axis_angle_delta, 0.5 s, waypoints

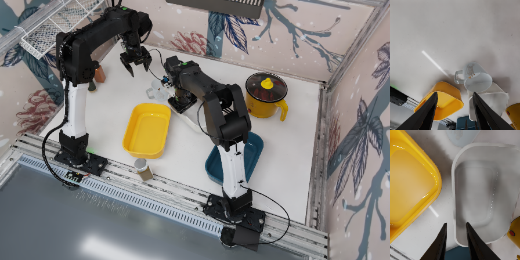R 300 -7 107, 19 10 -98, 86 -49 12, 35. L 395 227 153, -2 -1 -100, 79 -61 -1, 60. Camera -252 -246 842, 53 18 -83, 33 -94 0

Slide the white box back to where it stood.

right position: -0.2 -0.3 -4.0; rotation: -0.84 0.47 0.27 1.2; gripper: 3.4
left position: 0.0 0.0 0.0; gripper: 6.0
